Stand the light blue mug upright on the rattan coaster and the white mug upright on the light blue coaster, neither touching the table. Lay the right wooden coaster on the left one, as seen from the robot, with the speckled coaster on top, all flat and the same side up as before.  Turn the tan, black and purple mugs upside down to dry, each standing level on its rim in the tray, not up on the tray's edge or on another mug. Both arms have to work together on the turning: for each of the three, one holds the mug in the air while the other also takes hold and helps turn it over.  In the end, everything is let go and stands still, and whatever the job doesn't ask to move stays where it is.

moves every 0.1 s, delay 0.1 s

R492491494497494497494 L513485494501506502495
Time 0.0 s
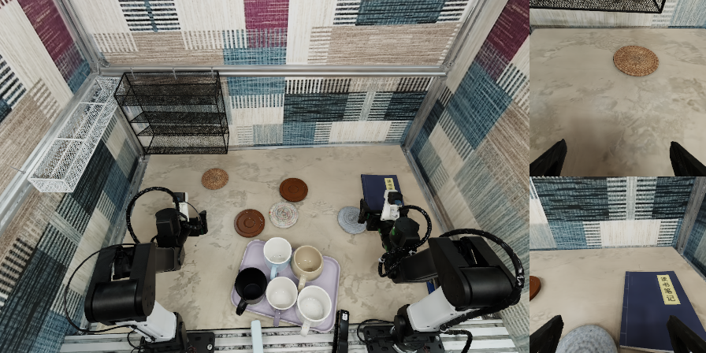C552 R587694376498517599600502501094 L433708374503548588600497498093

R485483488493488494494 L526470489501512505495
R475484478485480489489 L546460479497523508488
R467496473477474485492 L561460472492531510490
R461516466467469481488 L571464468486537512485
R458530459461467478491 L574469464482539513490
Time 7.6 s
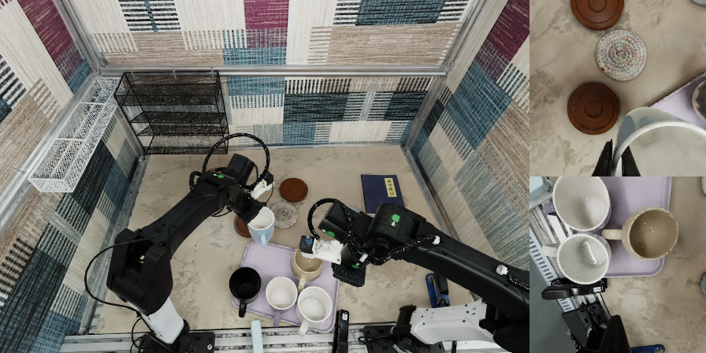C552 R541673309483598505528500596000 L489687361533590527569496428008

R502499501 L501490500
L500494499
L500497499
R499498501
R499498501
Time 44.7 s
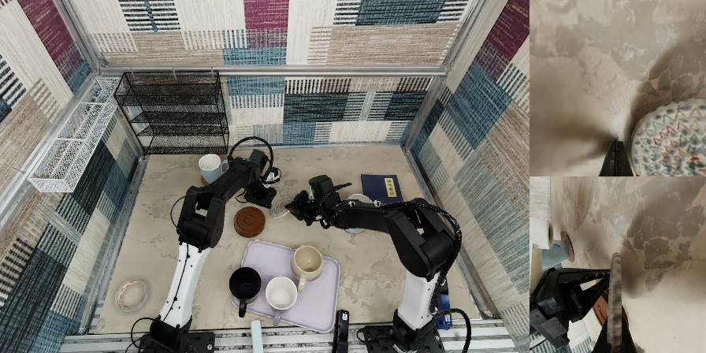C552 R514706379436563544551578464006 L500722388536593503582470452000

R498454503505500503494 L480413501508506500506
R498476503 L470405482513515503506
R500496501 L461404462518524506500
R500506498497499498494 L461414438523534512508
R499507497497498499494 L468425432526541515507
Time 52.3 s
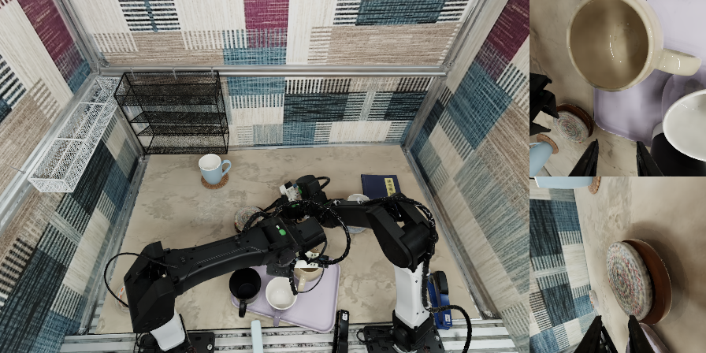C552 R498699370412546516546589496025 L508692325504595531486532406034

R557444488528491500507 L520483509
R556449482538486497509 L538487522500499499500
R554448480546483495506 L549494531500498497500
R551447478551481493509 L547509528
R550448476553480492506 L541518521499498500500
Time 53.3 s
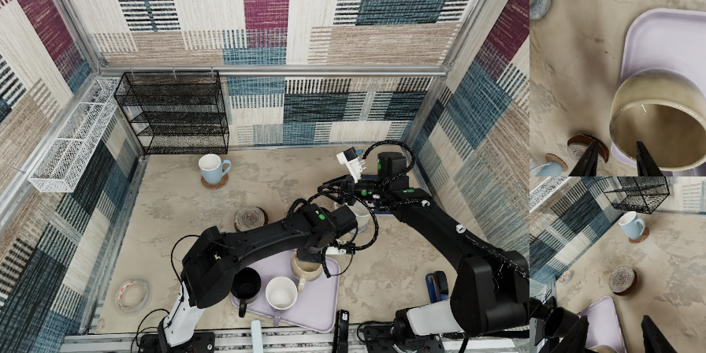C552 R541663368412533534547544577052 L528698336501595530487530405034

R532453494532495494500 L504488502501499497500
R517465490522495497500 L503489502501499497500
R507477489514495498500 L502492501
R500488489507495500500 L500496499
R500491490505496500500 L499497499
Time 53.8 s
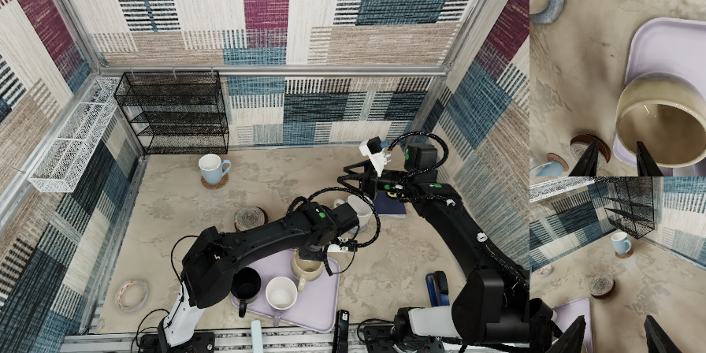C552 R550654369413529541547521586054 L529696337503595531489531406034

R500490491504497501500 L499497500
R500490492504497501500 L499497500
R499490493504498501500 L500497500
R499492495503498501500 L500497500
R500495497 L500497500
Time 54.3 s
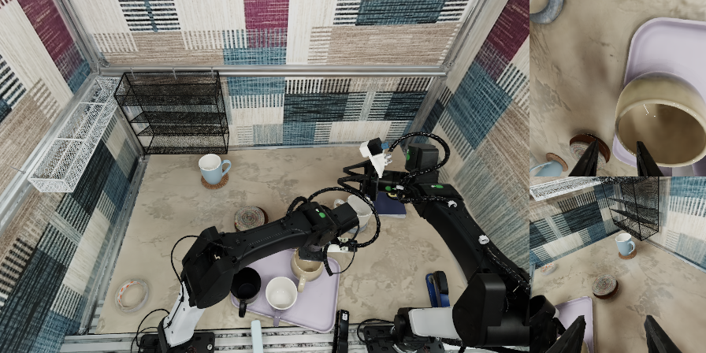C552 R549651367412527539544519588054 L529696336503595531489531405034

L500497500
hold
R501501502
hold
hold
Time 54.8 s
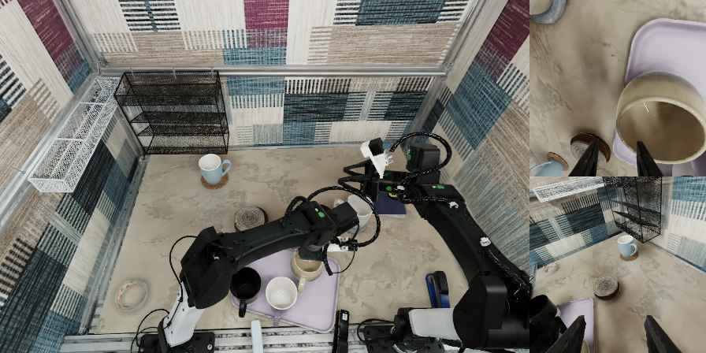C552 R549651366411526538543518588054 L529695336504595531489531406034

hold
L501508502
L503515504500502500500
L504522506
L503529508
L503533509
L503536510
L504531508500501501466
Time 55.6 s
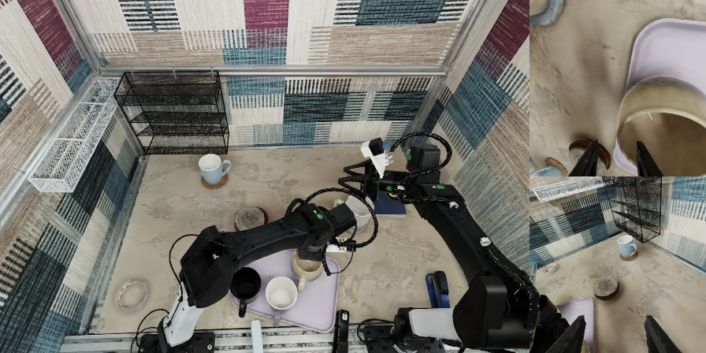C552 R549651366411526538543518588054 L530699338506595532489532406034

L503527505500501502466
L503523503499501503486
L501523502499501503500
L501523502499501504500
L500523502499501504500
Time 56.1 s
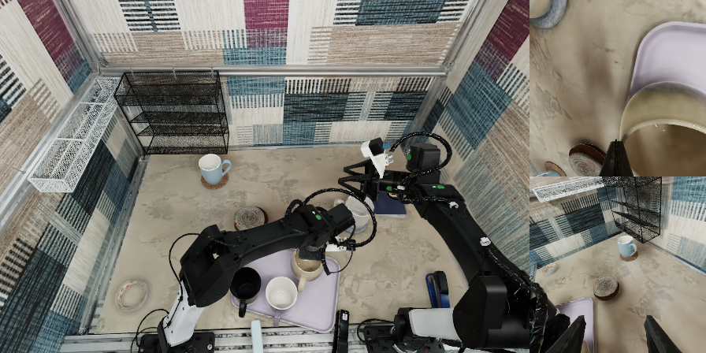C552 R549651367411526538543518588054 L531700340508594533489533406000

L499521500498501504500
L496515498498501504500
L496508495497501503500
L497504495498501502500
L497503494
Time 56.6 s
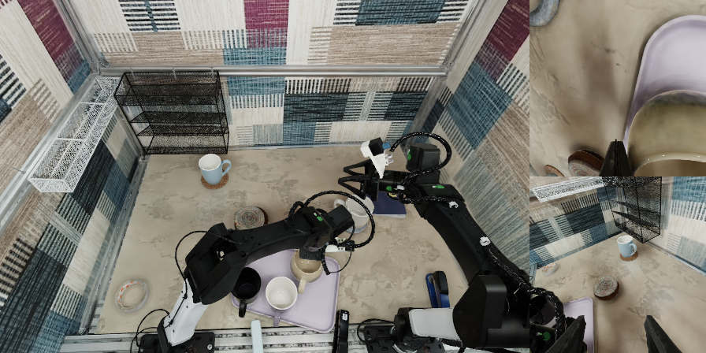C552 R549651367411526538543518588054 L531705342505594533488534407000

L498503494
L498502495
L499501496
L499501497
L499501497
L499501497
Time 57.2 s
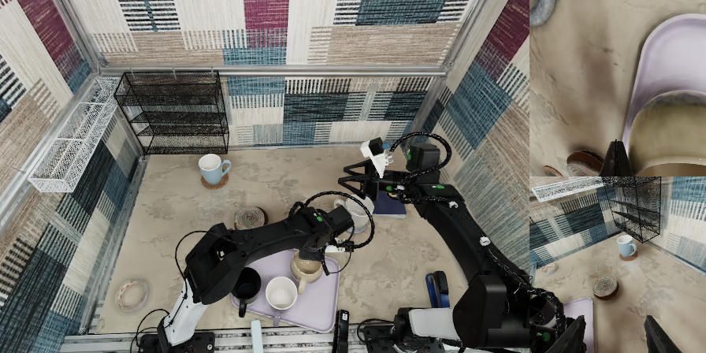C552 R549651367411526538544518588054 L530705341505594532488533406000

L500501497
L500500498
hold
hold
hold
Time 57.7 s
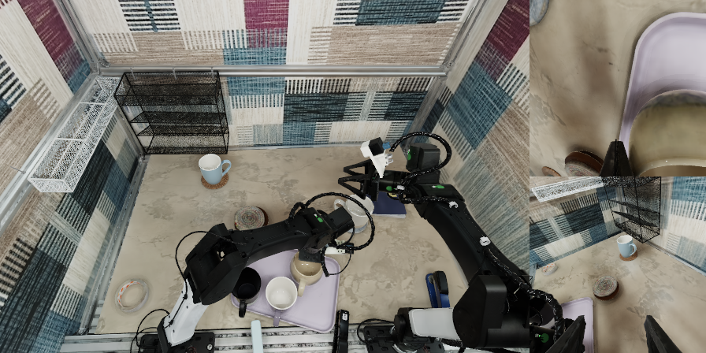C552 R549651367411526538544518588054 L530706340505595531487532406000

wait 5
L501499502500499499534
L501499501500499499534
L500500500500500500522
hold
L502498502
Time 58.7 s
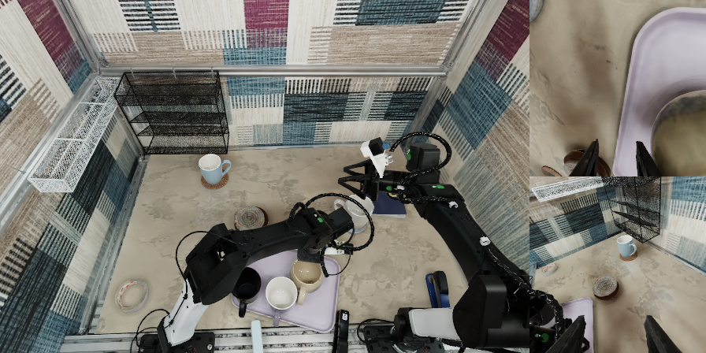C552 R549651367411526538544518588054 L530706340504595531486531406033

L502498502
L501487498
L500476494
L500465491
L501456489
L501461493501499497500
L499468497502499496500
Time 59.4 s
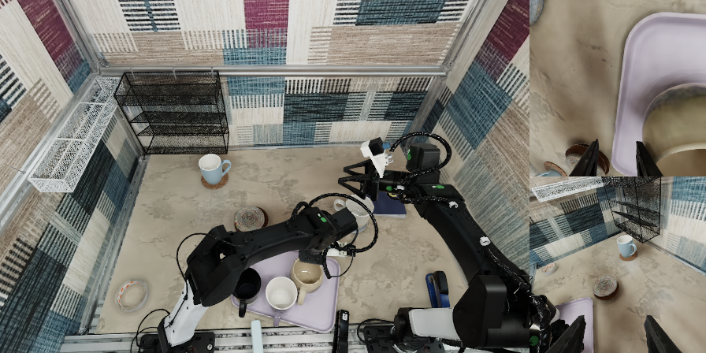C552 R549651367411526538544518588054 L530701336501596529484529406033

L498475501502498496500
L499476502503499495500
L500476502503499495500
L500476502503499495500
L501479503503499495500
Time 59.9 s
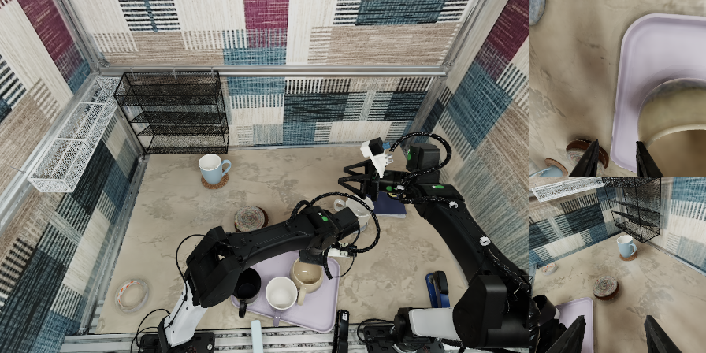C552 R549651367411526538544518588054 L529699335501596529485529405033

L503485504502499496500
L504492504502499497500
L503498504
L501502502
L501502502
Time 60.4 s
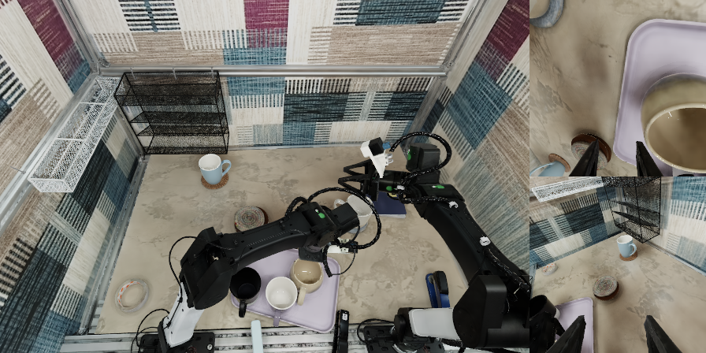C552 R549651367411526538544518588054 L529694336504595531487531406033

L501502502
L501502502
L501502502
L501502501
hold
L500502500
L499502500
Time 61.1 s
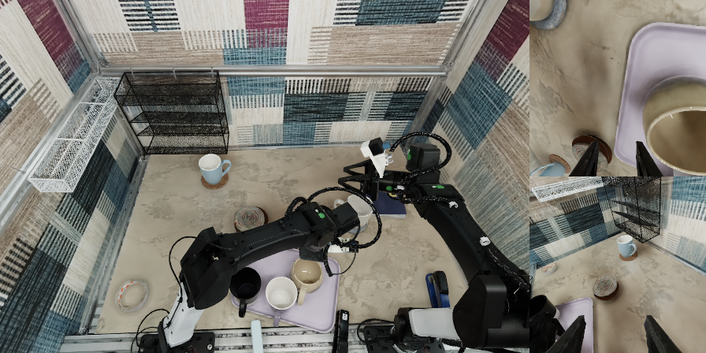C552 R549651367411526538544518588054 L530694336505595531487532406033

L499502500
L496494493
L493486487499501501500
L491495478
L491504468500502502500
L493507473
L498504485
L501499498
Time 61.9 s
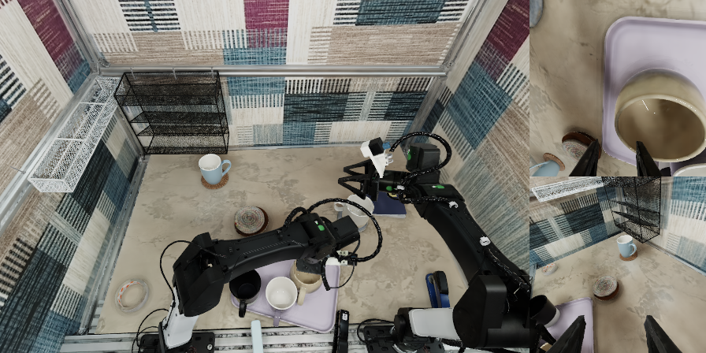C552 R549651367411526538544518588054 L528696327504596529484529406033

L500497502
L498498502
L497498502
L497498502
L498498501
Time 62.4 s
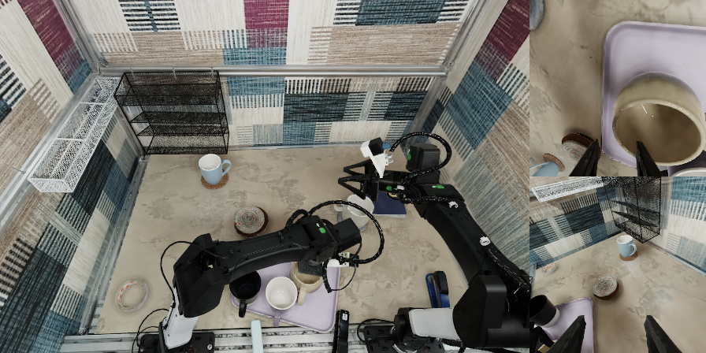C552 R549651367411526538544518588054 L528695327504595530485531406033

L499498500
hold
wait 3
L502507503499502500500
L504513506499504500500
L505520508500504500500
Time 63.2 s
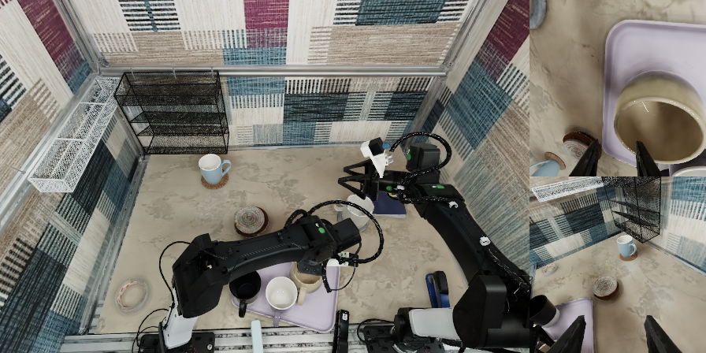C552 R549651367411526538544518588054 L528696328504595531485532406033

L506526509499504500500
L507529509499503500500
L508531509499503500500
L508527506498502500467
L507524503498502501467
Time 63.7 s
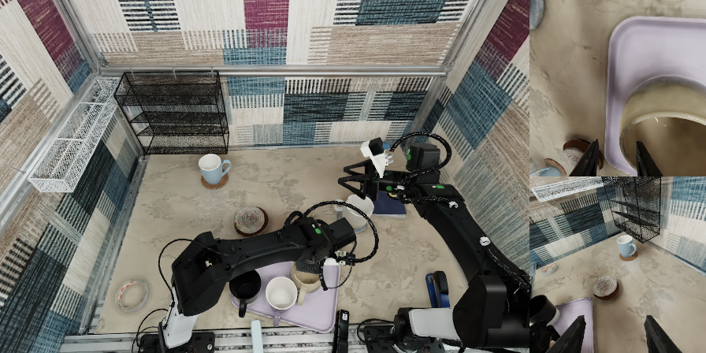C552 R549651367411526538544518588054 L528701331506594533484533407014

L506519501498502502486
L505517501498502502500
L505517501498502502500
L505517501498502502500
L505517501
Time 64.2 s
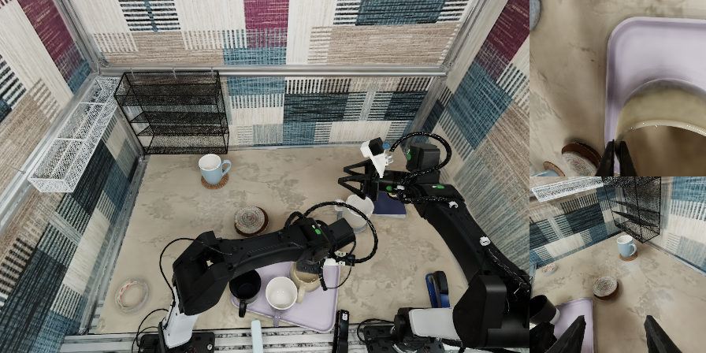C552 R549651367411526538544518588054 L529701331507594532483533407004

L505516502
L504516502
L504516502
L504516502
L504516502
L504516502
L504516502
L504516502
L504516502
L504516502
L504516502
L504516502
L502510501499501501531
L501503500499501500531
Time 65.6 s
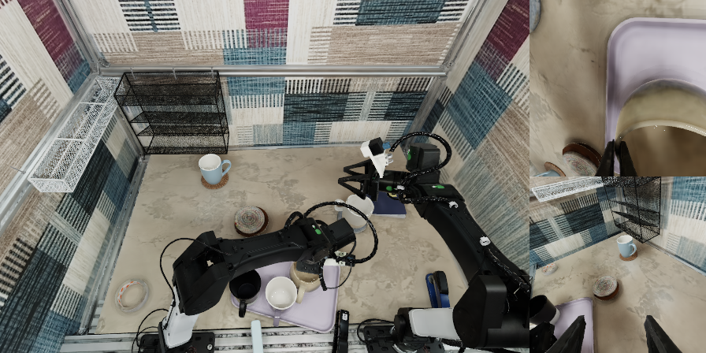C552 R549651367411526538544518588054 L529702331507594532483533407012

L500506501499501501522
L499505501
L499509501
L498512501498502502500
L498512500498502503500
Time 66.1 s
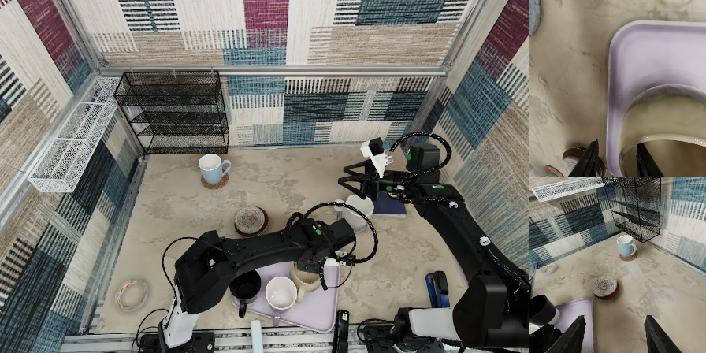C552 R549651367411526538544518588054 L530704332507594533482533407034

L498509499498501502500
L499505498
L498503498
L498503498
L498503498
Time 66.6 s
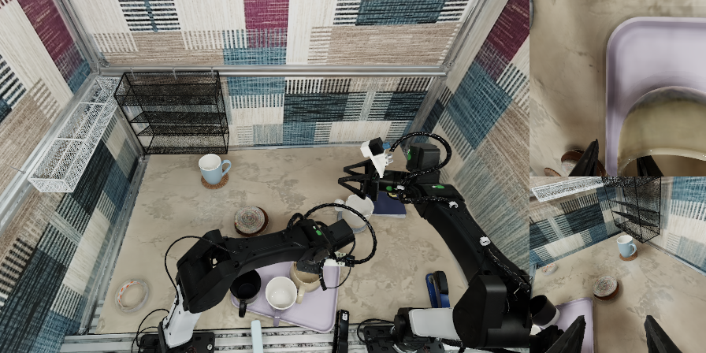C552 R549651367411526538544518588054 L530705332507594532481533407034

L498503498
L498502498
L498502498
L498502499
L498501499
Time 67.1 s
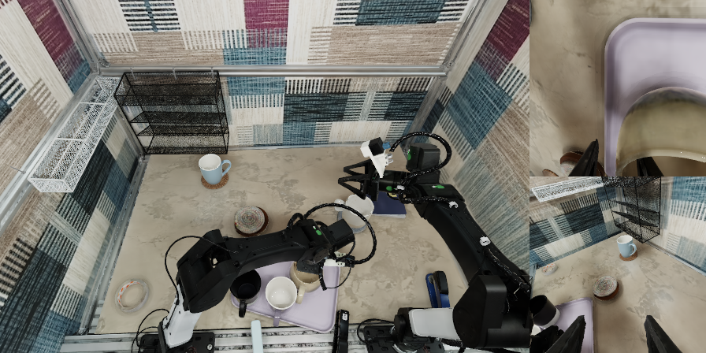C552 R549651367411526538544518588054 L530706332507595531481532407034

L498501499
hold
hold
hold
hold
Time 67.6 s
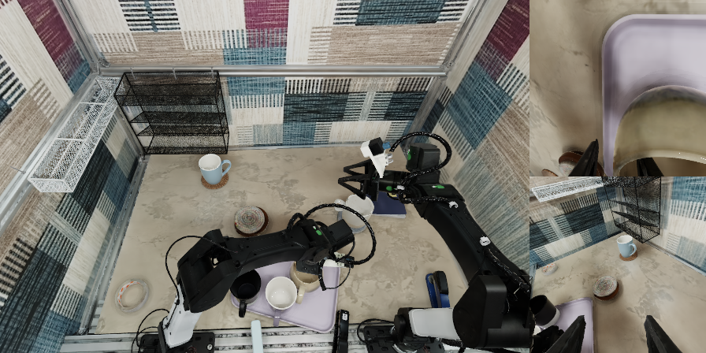C552 R549651367411526538544518588054 L529706332506595531481531407034

hold
L500499500500500500466
L500499500500500500466
L500499500500500500486
L500499500500501500494
L500499500500501501494
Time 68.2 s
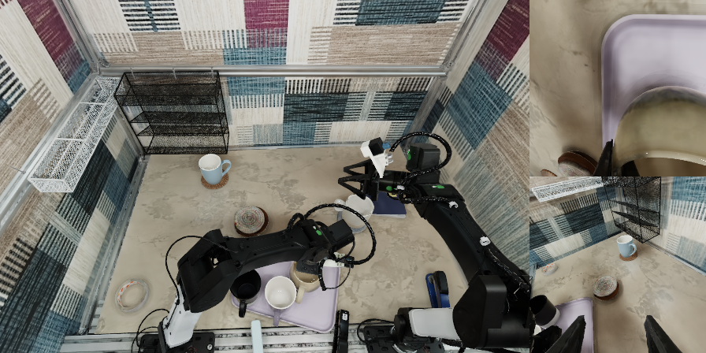C552 R549651367411526538544518588054 L529706332506595531481531407007

L500499500500501500494
hold
hold
hold
hold
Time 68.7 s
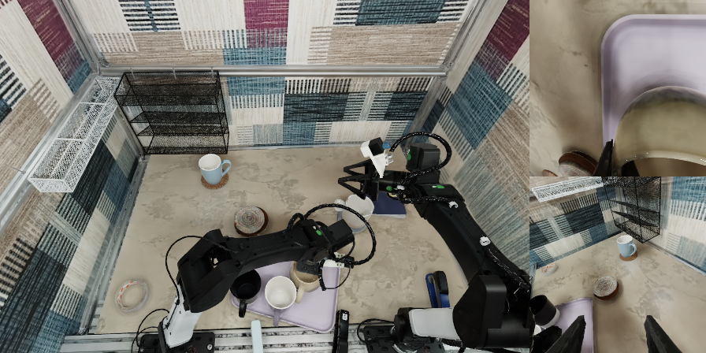C552 R549651367411526538544518588054 L529706332506595531480531407007

L499484502498498498494
L499468503496497496494
L500464510485492490494
L502464516476487483494
L502474520468482479494
L503485516463481478494
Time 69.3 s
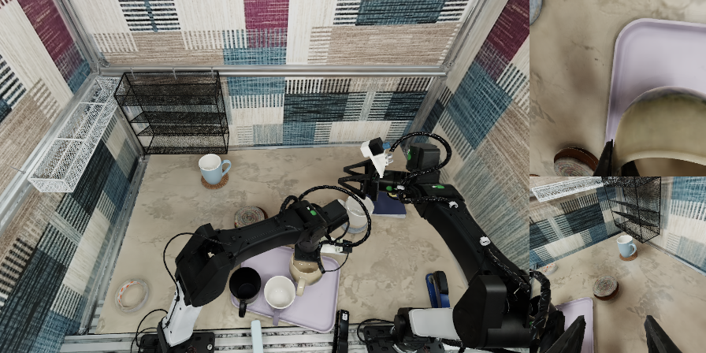C552 R549651367411526538544518588054 L527698338513598514494515401007

R495502487507500495500 L509485505457482474494
R490504474515499491500 L517478496454482468494
R483508454527500487500 L523465495452482462494
R476508441538499484500 L528454497453481458494
R474508436545501486500 L526450506455481457494
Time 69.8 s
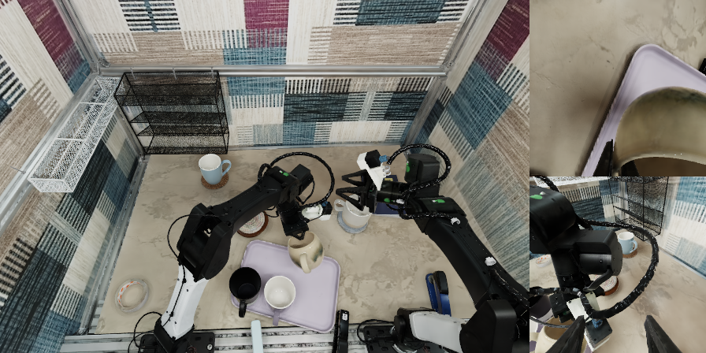C552 R544655354413528541543499590054 L525698346543587475519464409007

R476505440549504489500 L523450512458482457494
R482504454544507494500 L519454517461483458494
R487500467537510498500 L516456520464484459494
R497495491525511500500 L512462514470487464494
R503495505515511500500 L507469506473490470494
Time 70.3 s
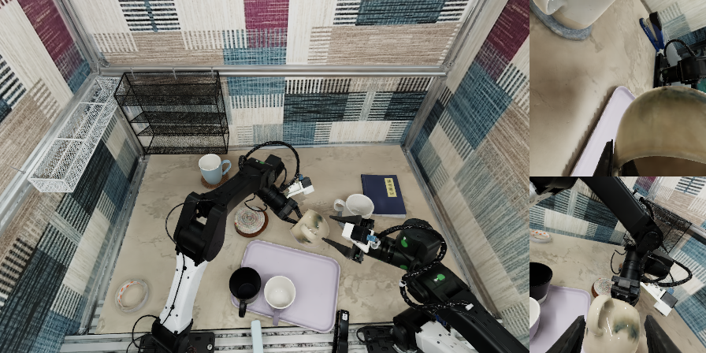C552 R534658328412511547537453580054 L526692355578551463519425437007

R507495512508510500500 L507472500481495477494
R506497509506507500500 L510470498488499481494
R504500505504504500500 L512468498494501483494
R503500503503503500500 L510470497495501484494
R502501501 L510471497495501486494
